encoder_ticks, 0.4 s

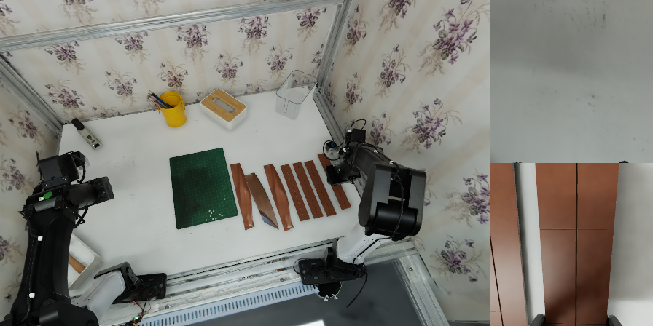R joints -18 97 54 -38 -2 -26, 296 -385 32, 17 0 -99, 16 -99 3, 35. L joints 15 61 52 -50 0 0, 258 374 176, 50 14 -85, 26 -96 0, 56. Camera -96 -36 877, 50 -3 -86, -9 -100 -1
1847,3154,2658,1614,2020,1752,35,2220,2742,2642,1480,2052,2047,56

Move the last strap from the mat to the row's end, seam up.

1857,3176,2636,1637,2026,1767,30,2220,2742,2642,1480,2052,2047,57
